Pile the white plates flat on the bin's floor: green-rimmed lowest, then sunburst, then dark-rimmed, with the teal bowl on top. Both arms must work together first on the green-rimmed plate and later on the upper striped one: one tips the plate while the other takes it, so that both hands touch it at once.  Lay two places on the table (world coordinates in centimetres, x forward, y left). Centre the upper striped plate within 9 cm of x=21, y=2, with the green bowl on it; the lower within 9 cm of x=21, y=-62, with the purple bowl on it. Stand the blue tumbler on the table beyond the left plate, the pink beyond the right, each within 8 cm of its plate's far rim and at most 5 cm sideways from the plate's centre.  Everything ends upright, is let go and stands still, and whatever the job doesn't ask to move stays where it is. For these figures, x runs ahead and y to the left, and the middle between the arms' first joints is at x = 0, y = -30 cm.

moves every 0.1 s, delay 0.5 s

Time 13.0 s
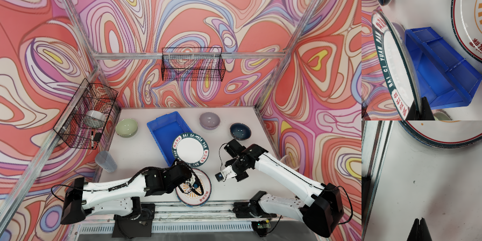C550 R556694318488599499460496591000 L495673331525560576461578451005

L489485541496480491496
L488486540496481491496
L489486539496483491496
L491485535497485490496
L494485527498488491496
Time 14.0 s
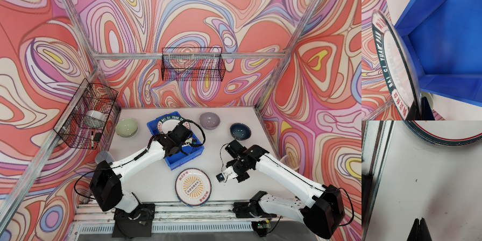C550 R557695318489599499459496591000 L482671365490572569497569428005

L500484510502495494496
L501484510503495495496
L501484510503495495496
L500485512503494495496
L500485511503495495496
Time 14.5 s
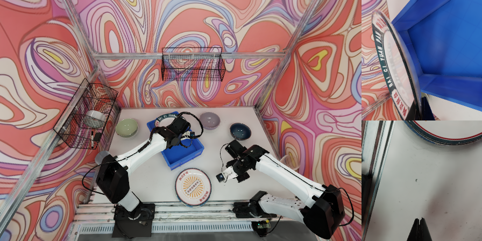C550 R557695318489599499459496591000 L480672371488575565505566425005

L501484508503496495496
L502484505503497496496
L503483504504497496496
L503484504504497496496
L503484504504497496496
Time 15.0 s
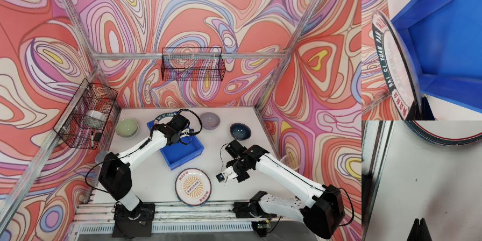C550 R557695318489599499459496591000 L479672374487576564509565425005

L503486504504498497496
L501490502503498498496
L500496500
L499498500
L499497500
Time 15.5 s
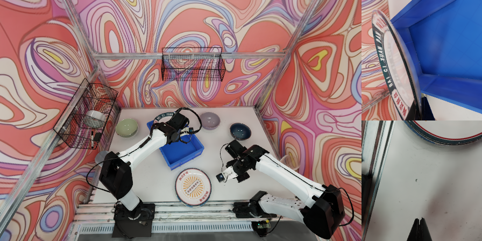C550 R557695318489599499459496591000 L479670375488576564512565425005

L498497501
L498497501
L498497501
L499498500
hold
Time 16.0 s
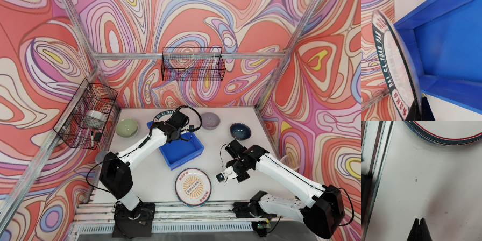C550 R557695318489599499459496591000 L480669375488575565515566426005

hold
hold
hold
L501503500499498500496
L502507501498496500496
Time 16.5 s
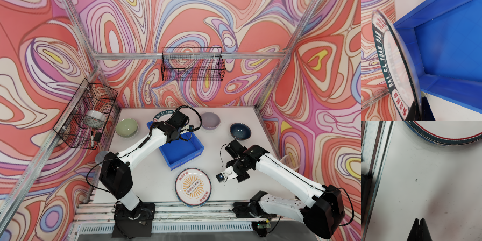C550 R557695318489599499459496591000 L479668375487575565515567427005

L504516502495491500496
L507528502493486500496
L507534500491485501496
L504535496491486501496
L500531495493490502496
L497528495496493502496
L497534496497496502496
L497545496498497503496
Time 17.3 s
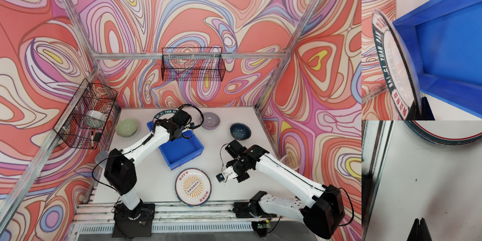C550 R557695318489599499459496591000 L482672378482577562523564427005

L497557495497498503496
L498561496497499503496
L500557498498499503496
L501552499
L500544499
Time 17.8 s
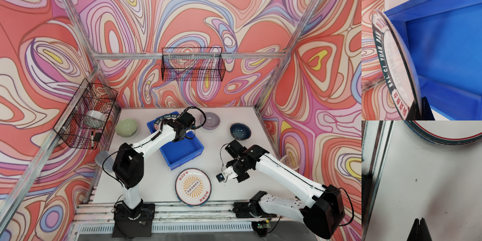C550 R557695318489599499459496591000 L482680378478579558530562427005

L499540497
L498535494497500502496
L497534491495501502496
L496532487493501503496
L495532484491501503496
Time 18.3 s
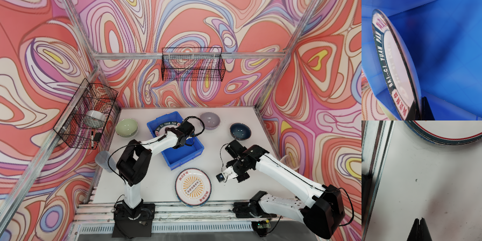C550 R557695318489599499459496591000 L482697378476580556530561426005

L495530484491501503496
L496528483491501503496
L496526484492501503517
L496524485492501502517
L496528483492501502513
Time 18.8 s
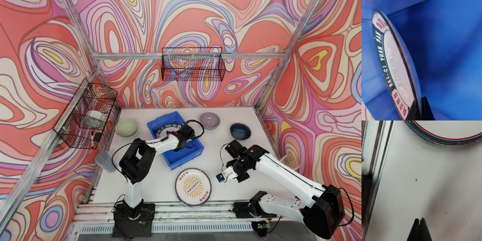C550 R557695318489599499459496591000 L482703378476579556530561426005

L495534480490502503500
L494543476489502504500
L494550473487502504500
L494552472486502504500
L494551471486501504500
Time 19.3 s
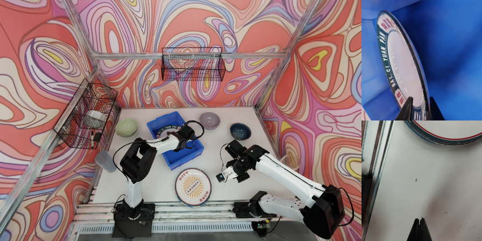C550 R557695318489599499459496591000 L482704378477579556530561427021

L495540471487501503500
L496530469488501503500
L497520466489501503500
L497513463489501504500
L494507463489501504500
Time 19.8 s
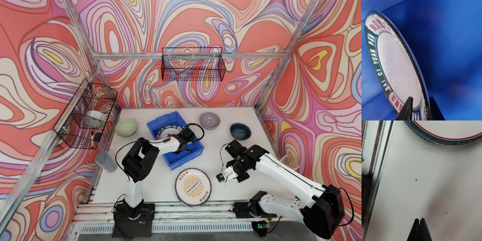C550 R557695318489599499459496591000 L483710376476580555529560426021

L492501465489501504500
L491492472491500504500
L491486478492500504500
L494474486495500502500
L496464490497500501500
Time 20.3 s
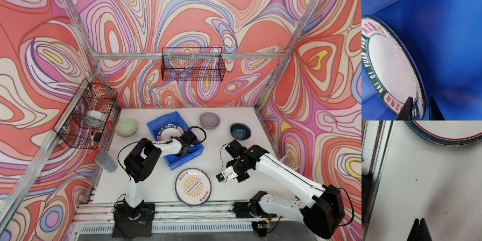C550 R557695318489599499459496591000 L486710373478580556529560426021

L495471489496500502500
L493483487494500503500
L491504482491501505500
L490517479489502506500
L491521479488502506500
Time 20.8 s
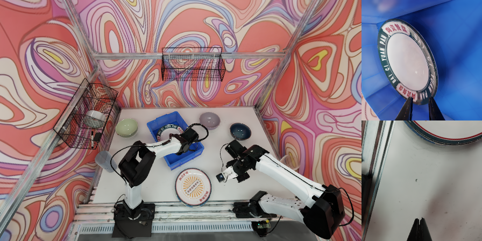C550 R557695318489599499459496591000 L487695374479577560532564430021

L493521480489502505500
L493520480489502505500
L494520481489502504500
L495519483490502503500
L496517486492501502500
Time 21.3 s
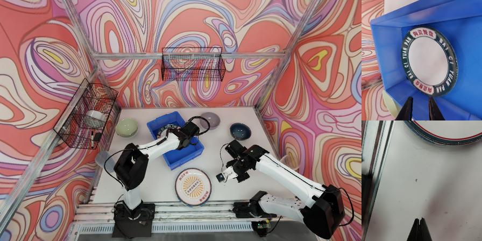C550 R557695318489599499459496591000 L487686375479574563534566433021

L497513489494501501500
L499508494496501501500
L500504498
hold
hold
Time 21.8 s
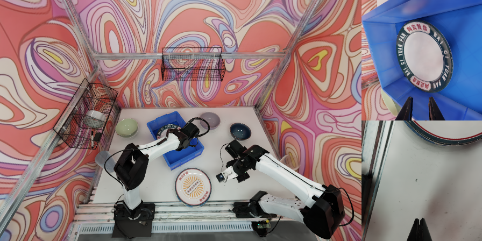C550 R557695318489599499459496591000 L486689372477577559531563429021

hold
hold
R496501501 L500494500
R492502501499499500500 L500488499500501500500
R483505503 L498482491498504499500
